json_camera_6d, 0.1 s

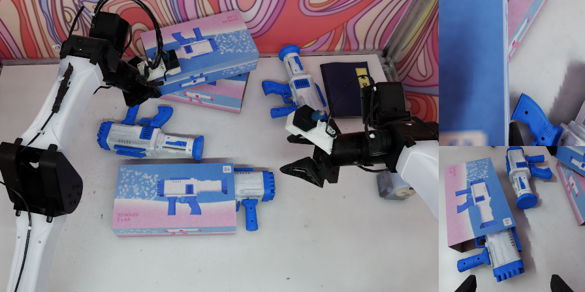R 138 16 694, -78 9 62, 29 -82 49, 65. L -153 -128 868, 46 19 87, 33 87 -37, 2. Camera 795, 2 -49 -87
{"right": {"position": [0.138, 0.016, 0.694], "rotation": [-0.557, -0.560, -0.614, 0.293, -0.824, 0.485], "gripper": 0.065}, "left": {"position": [-0.153, -0.128, 0.868], "rotation": [0.826, -0.455, -0.332, 0.332, 0.870, -0.366], "gripper": 0.002}}

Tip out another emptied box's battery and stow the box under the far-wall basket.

{"right": {"position": [0.138, 0.016, 0.694], "rotation": [-0.556, -0.560, -0.614, 0.293, -0.824, 0.485], "gripper": 0.065}, "left": {"position": [-0.149, -0.120, 0.870], "rotation": [0.831, -0.458, -0.315, 0.331, 0.863, -0.382], "gripper": 0.000}}
